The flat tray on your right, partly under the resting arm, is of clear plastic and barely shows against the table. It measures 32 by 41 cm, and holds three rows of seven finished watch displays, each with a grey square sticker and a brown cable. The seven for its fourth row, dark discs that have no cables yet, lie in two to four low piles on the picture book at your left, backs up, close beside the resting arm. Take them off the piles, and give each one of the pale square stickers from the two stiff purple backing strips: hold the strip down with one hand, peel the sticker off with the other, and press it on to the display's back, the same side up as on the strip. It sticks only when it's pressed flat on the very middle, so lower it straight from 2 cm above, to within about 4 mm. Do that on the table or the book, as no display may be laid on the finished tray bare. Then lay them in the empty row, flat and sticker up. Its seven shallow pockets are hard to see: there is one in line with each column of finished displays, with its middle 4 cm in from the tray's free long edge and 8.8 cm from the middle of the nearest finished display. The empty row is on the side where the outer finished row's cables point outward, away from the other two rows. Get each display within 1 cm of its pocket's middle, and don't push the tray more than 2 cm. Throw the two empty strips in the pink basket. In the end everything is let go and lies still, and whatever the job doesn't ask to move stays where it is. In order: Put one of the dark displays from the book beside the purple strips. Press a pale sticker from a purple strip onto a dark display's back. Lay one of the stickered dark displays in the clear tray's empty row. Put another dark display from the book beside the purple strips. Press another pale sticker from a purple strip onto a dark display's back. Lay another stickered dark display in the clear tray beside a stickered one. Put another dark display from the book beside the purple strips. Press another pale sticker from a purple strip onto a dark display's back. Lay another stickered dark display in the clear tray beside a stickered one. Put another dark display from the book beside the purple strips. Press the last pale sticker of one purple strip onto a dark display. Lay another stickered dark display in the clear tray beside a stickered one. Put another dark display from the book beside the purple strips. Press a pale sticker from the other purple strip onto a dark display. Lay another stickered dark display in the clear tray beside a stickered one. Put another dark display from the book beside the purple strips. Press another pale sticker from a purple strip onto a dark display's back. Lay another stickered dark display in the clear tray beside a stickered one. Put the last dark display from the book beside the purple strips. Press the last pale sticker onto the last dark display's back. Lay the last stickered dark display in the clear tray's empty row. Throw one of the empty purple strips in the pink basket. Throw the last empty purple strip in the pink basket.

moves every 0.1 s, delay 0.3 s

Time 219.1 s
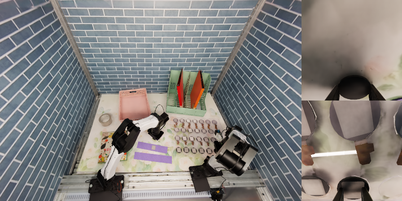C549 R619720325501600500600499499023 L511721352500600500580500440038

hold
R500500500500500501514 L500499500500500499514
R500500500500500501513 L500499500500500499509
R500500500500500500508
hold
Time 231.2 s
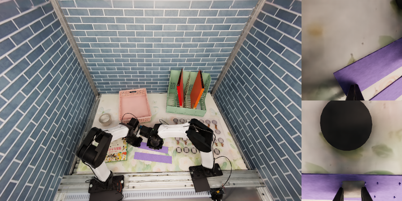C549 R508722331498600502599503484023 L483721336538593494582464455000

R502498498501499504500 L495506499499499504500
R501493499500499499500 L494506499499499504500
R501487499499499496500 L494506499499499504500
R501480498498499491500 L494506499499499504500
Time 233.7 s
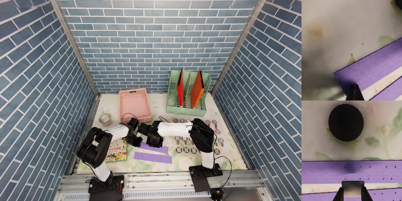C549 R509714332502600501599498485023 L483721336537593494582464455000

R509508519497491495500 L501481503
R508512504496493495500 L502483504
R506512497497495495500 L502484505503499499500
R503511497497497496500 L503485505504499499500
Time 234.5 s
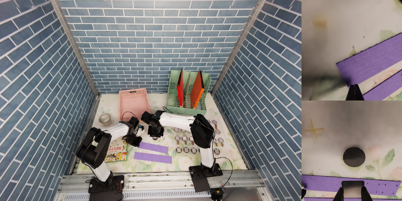C549 R510709346499600503600501492023 L481718335533594492583466456000

R501503499
R500502499
hold
hold
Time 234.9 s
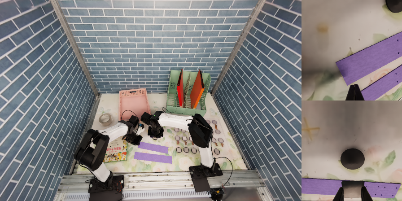C549 R510711346502600501600499493023 L482715336534594494583467456000

L497498491500500500540
L494495482500500500540
L489492469499500500540
L485492458498500500527
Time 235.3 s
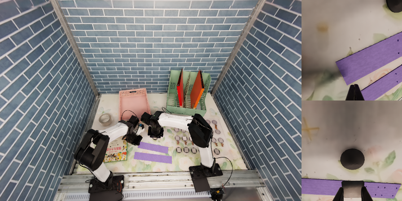C549 R510711346502600501600498493023 L482715336534594494584467456008

L486496463497500501518
R501504508500498500500 L488499467496500501505
R502507517500496500500 L489500472496500502500
R501506516500496500500 L492504476499507502500
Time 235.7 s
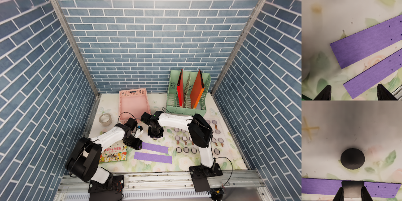C549 R510711346501600501600499493023 L479711329535594497583467455062

R499501513 L496505481502514502500
R495495508502498502500 L499507486504520502500
R494493506502499503500 L499508488506524502500
R494493506502499503500 L499508488506525502500
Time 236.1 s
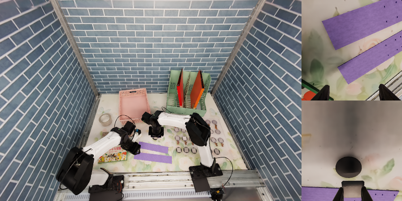C549 R512714348504600499600496496023 L477709322535594496582468453065

R495494505502499502500 L499508489507526501500
R495494505 L499509490508527501500
R497496504 L499510491508527501500
R499498502 L500511494508527501500
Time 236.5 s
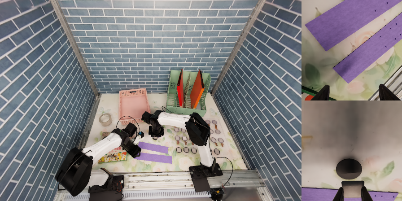C549 R512714348503600499600497497023 L479709320533594495571472435065

L500511496509527500500
L500512497509527500500
L499514497509528501500
L499513497508528501500
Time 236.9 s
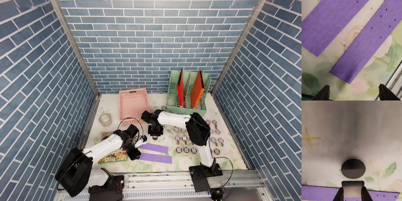C549 R510713349502600500600498498023 L480710318531595494553478418065

L499514498508528501500
L499515497508528501500
L499516497508528501500
L499515497508528501500
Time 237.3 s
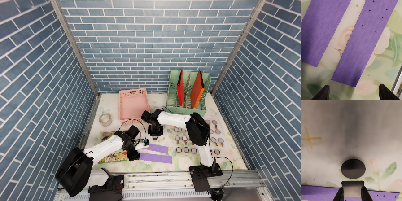C549 R510713349502600500600498498023 L481711318530595496531486406065

L499515497508527501500
L499513497505520501500
L498511496502514501500
L498510497500508501500
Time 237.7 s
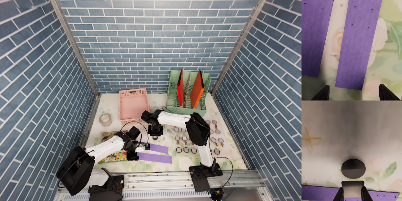C549 R510713349502600500600498498023 L481714318529596497507494400065

L497509496499505501500
L497508496499503501500
L497508496499503501500
L497507496
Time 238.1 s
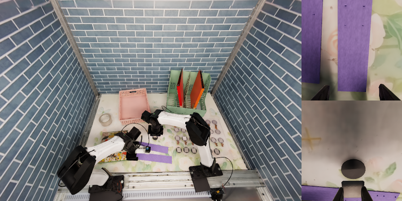C549 R510713349502600500600498498023 L481715318528596497494498400065

L498505497
L499502499
hold
hold
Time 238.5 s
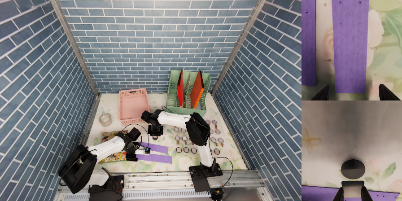C549 R510713350502600501600498498023 L481716317527596496492498400065

hold
R501505501
R501510501
R501511501
R500514501
R501517499
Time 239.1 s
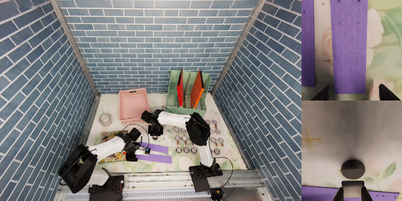C549 R510713350502600501600498497023 L481717317527596496491498400065

R502519499
R503517498
R503516498
R502516498
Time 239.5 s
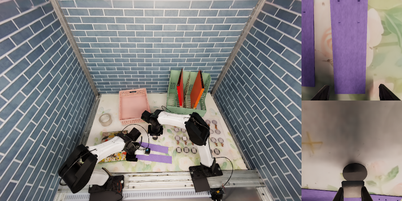C549 R510714351501600501600499497023 L481717317527596496491498400065

R502517498
R502515498
R503512498
R503510498
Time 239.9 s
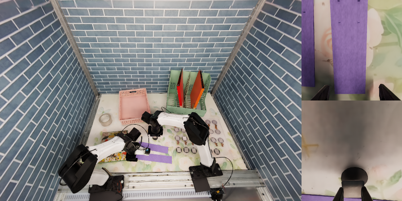C549 R510717351501600501600499497023 L481717317527596496491498400065

R503509498
R503509498
R503509497
R503507498
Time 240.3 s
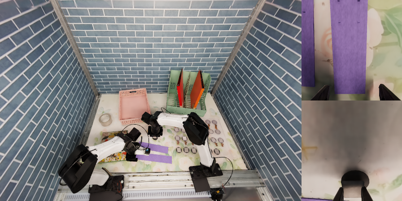C549 R510718351501600501600499497023 L481717317527596496491498400065

R501505499
R500502500
hold
hold
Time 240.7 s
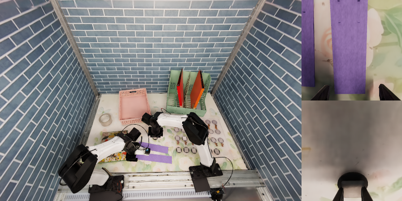C549 R511720350502600501600498497023 L481717317527596496491498400065

hold
R501503499
R502505498499501499500
R502507498
R502507498498501498500
R501505499
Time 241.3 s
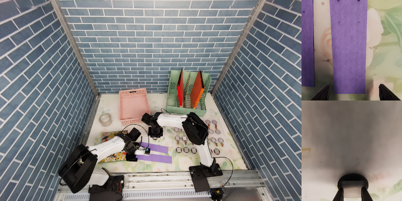C549 R511721350502600501600498497023 L481717317527596495491498400065

R501505499
R501505499
R501505499
R501505499
R501505499
R501501499
R501498499
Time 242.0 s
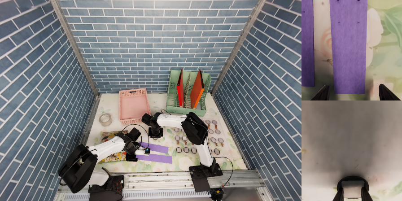C549 R511721350503600500600497497023 L481717317527596495491498400065

R500491499500500500500
R500484500
R499477500501501501500
R498471501
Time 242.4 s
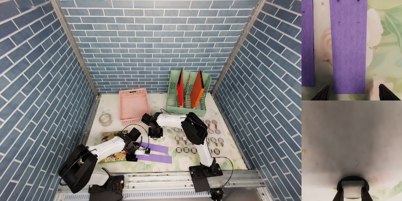C549 R511721350503600500600497497023 L481717317527596495491498400065

R497473502502501503500
R497476502502500503500
R498479501502500503500
R497479502502500504500
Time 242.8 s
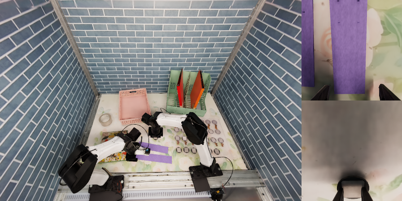C549 R511720350505600499600495498023 L481717317527596495491498400065

R496479502503501504500
R496479502503500504500
R495480502503500504500
R495485502502500503500
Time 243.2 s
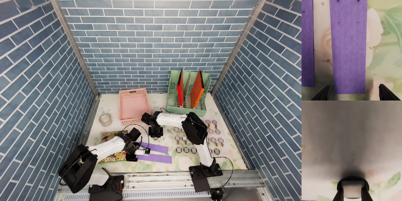C549 R512719349505600498600495497023 L481717317527596495491498400065

R497492501
hold
R501502498
R500502499
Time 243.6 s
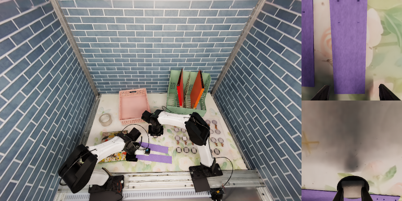C549 R511714350502600501600498497023 L481717317527596495491498400065

R500502499
R500502499
R500502499
R500502500
R500502500
R500502500
R500502499
R514502497
R527502494
R539500491
R542495493
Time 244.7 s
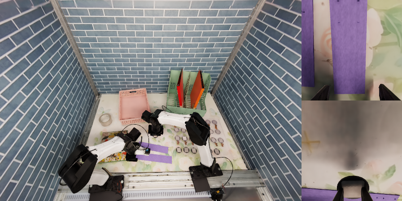C549 R511714350502600501600498497023 L481717317527596495491498400065

R539494495503499503500
R526496498503498503500
R525499498502497502500
R530500497502497501500
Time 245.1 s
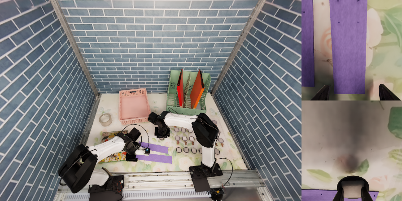C549 R524714346505600499600495495023 L481717317527596495491498400065

R540500494501497501500
R530498496502497501500
R528498497502497501500
R531500495502496501500
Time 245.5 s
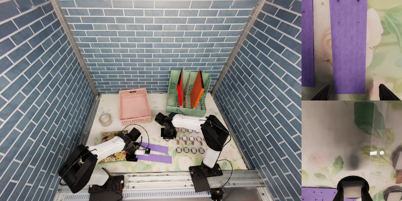C549 R534714344504600499600496495023 L481717317527596495491498400065

R542502493501497500500
R532500496502497500500
R529500496502496500500
R533501494501496499500
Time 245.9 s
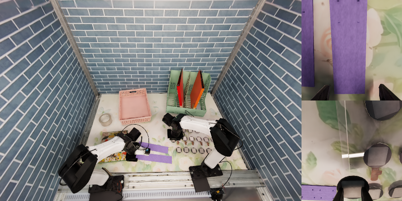C549 R545713342503600499600497495023 L481717317527596495491498400065

R543502490501497499500
R533501493501497499500
R532501492500495499500
R535502491499495498500
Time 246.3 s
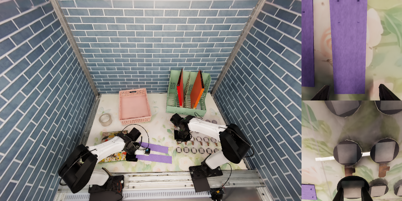C549 R556712340503600501600497494023 L481717317527596495491498400065

R544502488499496498500
R533501489499495498500
R533501488499494498500
R536503488498494498500
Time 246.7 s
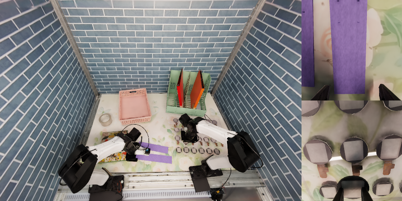C549 R567712338502600502600498493023 L481717317527596495491498400065

R544503485498495498500
R532503487498494498500
R531503487498492498500
R533503487497492499500
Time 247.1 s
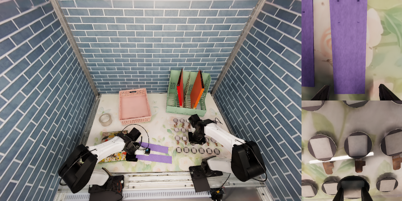C549 R579712336503600503600497492023 L481717317527596495491498400065

R542503485498494499500
R529502488498493499500
R528503487498491499500
R530503487498490500500
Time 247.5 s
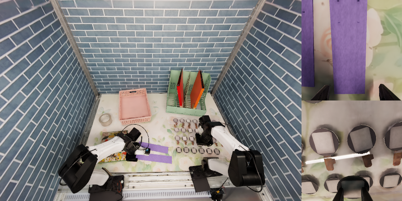C549 R591711334504600503599496491023 L481717317527596495491498400065

R540503486498493500500
R527503489498492500500
R526503492499490501500
R530502494500490501500
